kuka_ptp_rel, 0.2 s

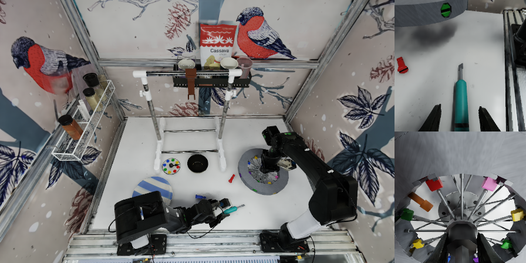R joints 10 95 78 -72 1 108, 297 -259 131, 2 1 -100, -99 16 -2, 32. L joints -71 95 21 47 2 2, 126 -56 55, 27 -84 -47, -95 -31 0, 42. Camera -93 87 894, 63 -2 -77, -1 -100 1

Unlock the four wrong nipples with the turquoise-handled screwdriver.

R: GRIP(0.0)
L: PTP_REL {A1 -0.66, A2 4.97, A3 2.16, A4 2.82, A5 -1.09, A6 -0.32}
L: GRIP(42.8)
